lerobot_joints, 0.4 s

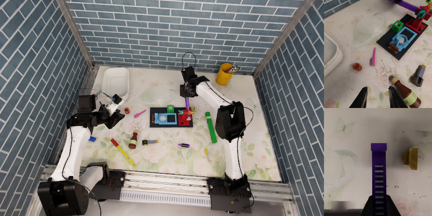R joints 26 132 112 -46 8 19, 502 -90 76, 43 4 -90, 8 -100 -1, 18. L joints 8 59 46 -42 34 39, 270 250 183, 55 -49 -68, -67 -74 0, 33. Camera -107 35 911, 51 2 -86, 7 -100 2
{"right_j1.pos": 26.2, "right_j2.pos": 132.1, "right_j3.pos": 112.4, "right_j4.pos": -46.2, "right_j5.pos": 8.4, "right_j6.pos": 19.2, "right_grip.pos": 19, "left_j1.pos": 8.3, "left_j2.pos": 59.2, "left_j3.pos": 46.4, "left_j4.pos": -41.9, "left_j5.pos": 34.4, "left_j6.pos": 39.0, "left_grip.pos": 36}

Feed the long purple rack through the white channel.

{"right_j1.pos": 26.2, "right_j2.pos": 132.7, "right_j3.pos": 112.6, "right_j4.pos": -42.5, "right_j5.pos": 9.2, "right_j6.pos": 18.4, "right_grip.pos": 4, "left_j1.pos": 8.3, "left_j2.pos": 59.2, "left_j3.pos": 46.4, "left_j4.pos": -41.9, "left_j5.pos": 34.4, "left_j6.pos": 39.0, "left_grip.pos": 36}
